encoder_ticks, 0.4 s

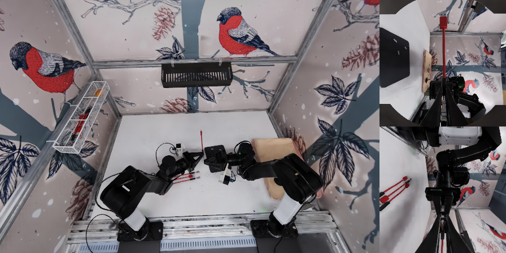R joints 26 102 35 65 -67 -91, 260 -8 182, -6 100 -1, 1 1 100, 12. L joints -33 95 25 69 27 -90, 298 17 180, 50 -86 -2, 2 -1 100, 7. Camera -101 73 891, 64 0 -77, -2 -100 -1
2339,3208,2445,2788,1289,1009,12,1671,3126,2329,2837,2352,1019,7

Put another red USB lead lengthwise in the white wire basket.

2341,3210,2446,2789,1295,1014,0,1671,3126,2329,2837,2352,1019,0
